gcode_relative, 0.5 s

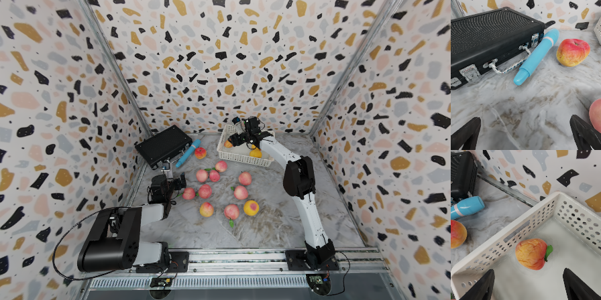R 593 -5 132, 61 50 -62, 60 -80 -5, 74. L 365 316 81, 91 2 -42, 5 -100 5, 94. Camera -57 65 790, 64 -2 -77, -1 -100 2

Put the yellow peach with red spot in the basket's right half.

T1 G91 G1 X-68.6 Y-19.9 Z15.1 A-1.3 B0.8 C-0.7 S83.5
